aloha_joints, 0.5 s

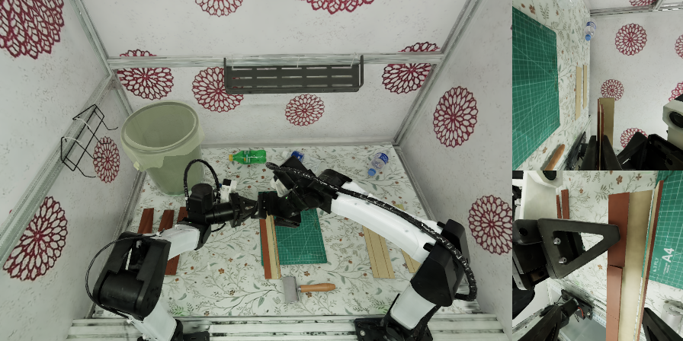R joints 42 98 89 -52 -21 52, 272 25 213, 13 57 -81, -2 -82 -58, 76. L joints -18 97 43 36 54 -72, 339 45 176, 26 -95 -18, 0 -19 98, 4. Camera -104 68 878, 64 -3 -77, -7 -100 -2
[-0.321, 1.698, 0.746, 0.623, 0.947, -1.261, 0.05, 0.737, 1.715, 1.557, -0.900, -0.359, 0.908, 0.81]

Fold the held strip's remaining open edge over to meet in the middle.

[-0.333, 1.678, 0.775, 0.510, 0.921, -1.197, 0.00, 0.790, 1.884, 1.797, -1.186, -0.278, 0.866, 0.81]
